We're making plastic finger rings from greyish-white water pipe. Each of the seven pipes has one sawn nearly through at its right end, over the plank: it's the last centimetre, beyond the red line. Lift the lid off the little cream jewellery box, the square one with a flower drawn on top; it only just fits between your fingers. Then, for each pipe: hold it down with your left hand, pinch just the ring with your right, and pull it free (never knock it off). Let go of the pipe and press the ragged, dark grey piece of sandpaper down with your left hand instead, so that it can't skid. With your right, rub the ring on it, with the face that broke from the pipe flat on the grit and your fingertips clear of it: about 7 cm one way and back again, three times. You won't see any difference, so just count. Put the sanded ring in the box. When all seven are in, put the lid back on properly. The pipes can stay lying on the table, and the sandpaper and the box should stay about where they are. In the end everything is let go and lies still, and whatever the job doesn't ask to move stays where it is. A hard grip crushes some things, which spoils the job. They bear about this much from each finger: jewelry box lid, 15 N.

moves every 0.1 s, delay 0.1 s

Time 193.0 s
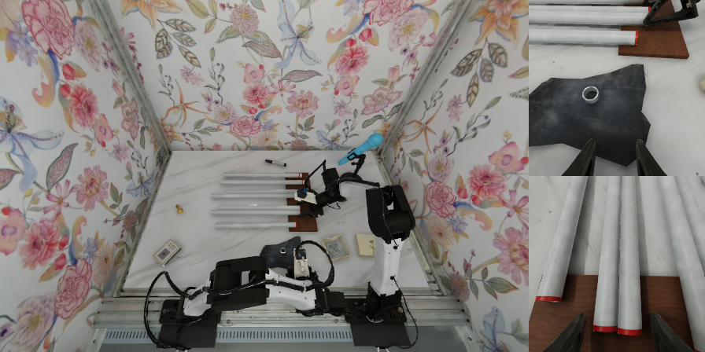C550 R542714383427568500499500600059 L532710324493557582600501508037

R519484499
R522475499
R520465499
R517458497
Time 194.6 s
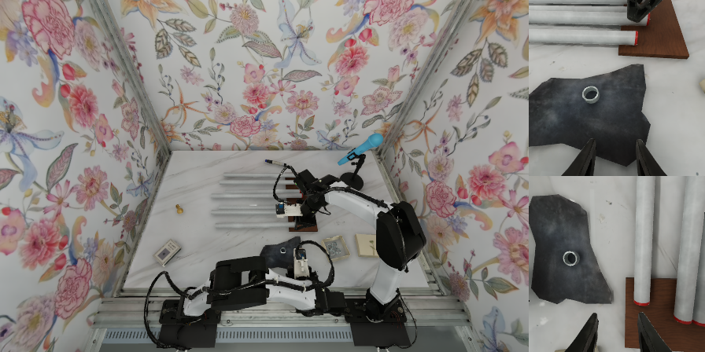C550 R535700357474596495501505600036 L532710324493557582600501508037

R493513479502511466500
R494518478501511466500
R495518479502510466500
R497514481503509468500
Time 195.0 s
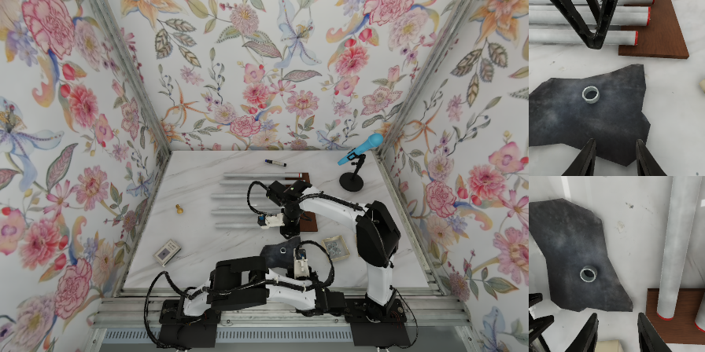C550 R526704349501600495506505600036 L532710324493557582600501508037

R504507488504507475500
R508505488504506479500
R511503488504505482500
R508503490504504484500
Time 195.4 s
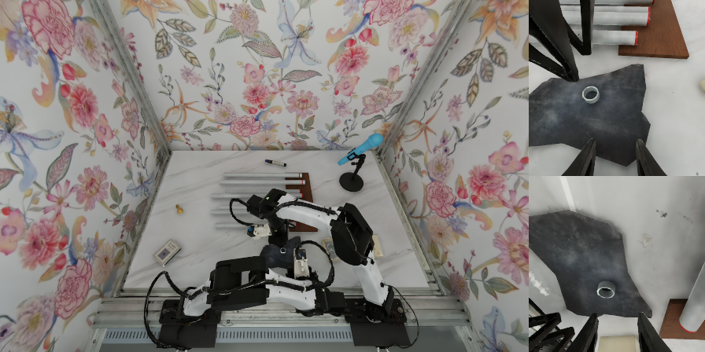C550 R522708344521598493511505599036 L532710324493557582600501508037

R506504490504503486500
R506502492503502488500
R507503496504501491500
R508504500504501493500
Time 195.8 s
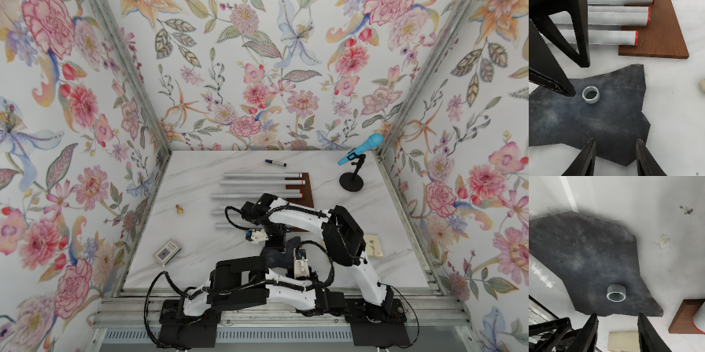C550 R522710340529595492515504599036 L532710324493557582600501508037

R509506501504500494500
R508509501504500494500
R508511501504499494500
R507509502504499494500
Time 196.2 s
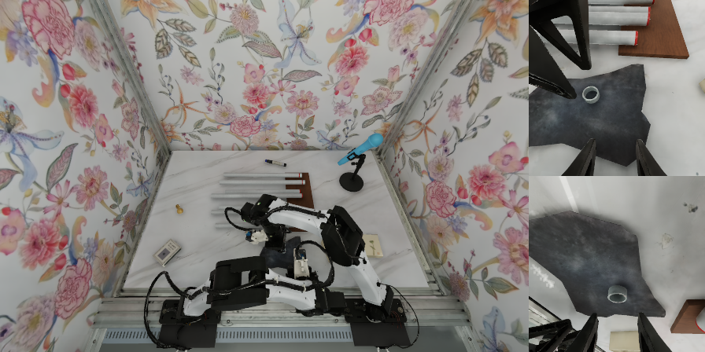C550 R522710340530595492516504599036 L532710324493557582600501508037

R507507502504499494500
R507505502504499495500
R506504502504499495500
R506504502504499495500
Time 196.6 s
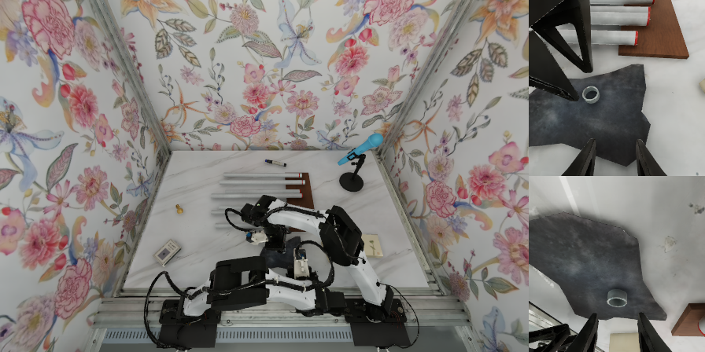C550 R522712340531595491516504599036 L532710324493557582600501508037

R507504501504499495500
R506503501503499496500
R504502500502499497500
R502501501
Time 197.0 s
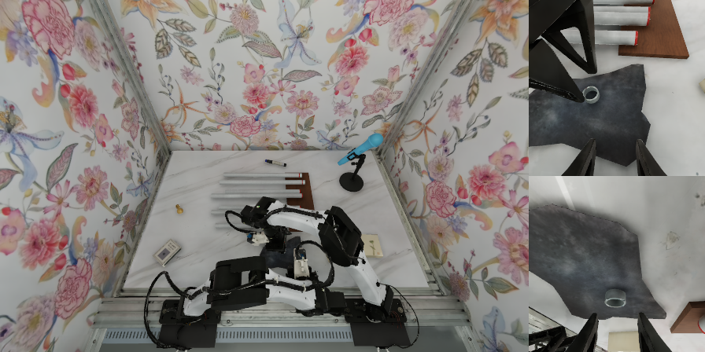C550 R524713340533594494515501599036 L532710324493557582600501508037

hold
hold
hold
hold
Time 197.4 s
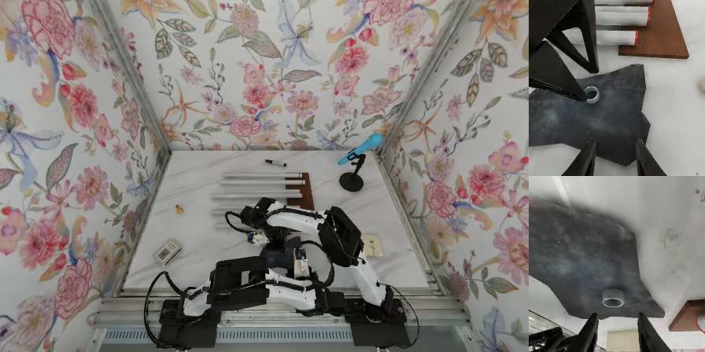C550 R524713341535594495515499599036 L532710324493557582600501508037

hold
R498502497
R497504495500499500500
R497506496
R498507497
R499507499
R499507501
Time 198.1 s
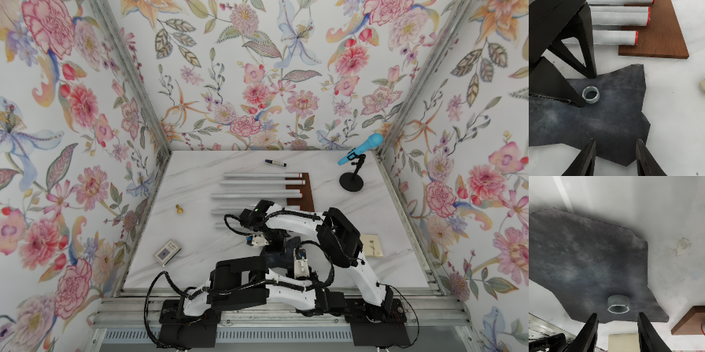C550 R524714339535594496514499599036 L532710324493557582600501508037

R499506501
R499506501
R500504500
R500503501
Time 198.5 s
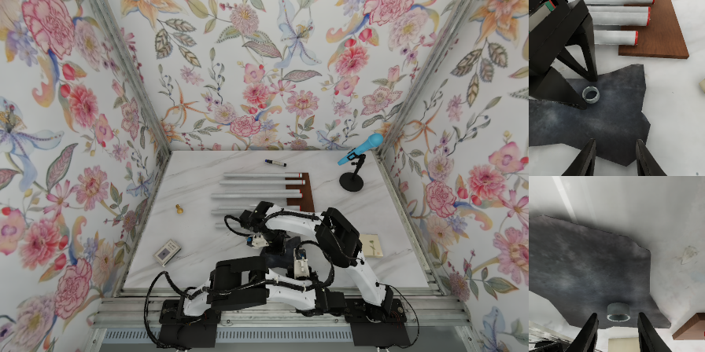C550 R524716339535594496514499599036 L532710324493557582600501508037

hold
hold
hold
hold
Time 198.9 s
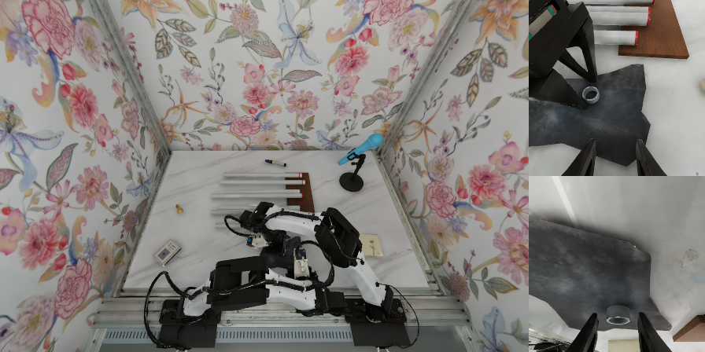C550 R523717339535594496514499599036 L532710324493557582600501508037

R500501500500500500464
R500501500500500500464
R500501500500500500480
R500501500500500500480
